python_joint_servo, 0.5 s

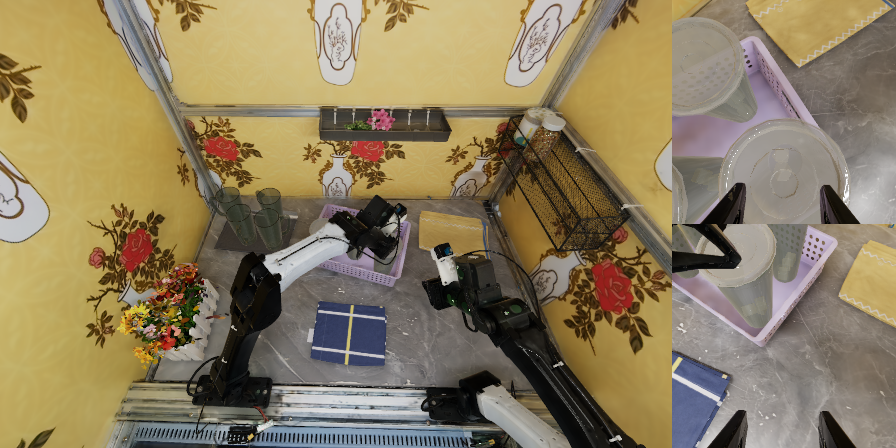R joints 20 49 46 -42 -1 1, 252 -214 197, 65 25 -72, 35 -94 -1, 46. L joints -47 120 112 -43 0 1, 385 -97 183, 42 -44 -79, -73 -68 -1, 46. Camera -120 16 883, 63 4 -78, 6 -100 -1
right.servo_j([0.347, 0.862, 0.806, -0.738, -0.011, 0.009])
right.gripper.move(0.046)
left.servo_j([-0.828, 2.103, 1.950, -0.748, 0.002, 0.013])
left.gripper.move(0.046)

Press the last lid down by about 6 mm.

right.gripper.move(0.045)
left.servo_j([-0.829, 2.138, 1.934, -0.808, 0.002, 0.014])
left.gripper.move(0.045)
